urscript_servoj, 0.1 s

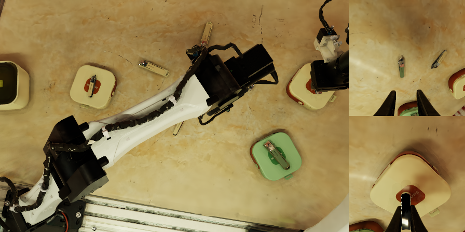R joints -4 125 101 -67 0 -18, 417 -330 59, -2 1 -100, 22 -97 -1, 11. L joints -51 134 122 -63 -2 -92, 343 -86 94, 20 -17 -96, 64 -72 26, 28. Camera 150 0 767, 18 3 -98, 16 -99 0
servoj([-0.0652, 2.1846, 1.7704, -1.1744, 0.0082, -0.3085]) # right
rq_move(224) # right
servoj([-0.8854, 2.3378, 2.1361, -1.0920, -0.0425, -1.6058]) # left
rq_move(175) # left

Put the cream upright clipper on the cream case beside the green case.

servoj([-0.0732, 2.1889, 1.7341, -1.1240, 0.0156, -0.3089]) # right
rq_move(255) # right
servoj([-0.8869, 2.3459, 2.0802, -1.0499, -0.0197, -1.6224]) # left
rq_move(172) # left
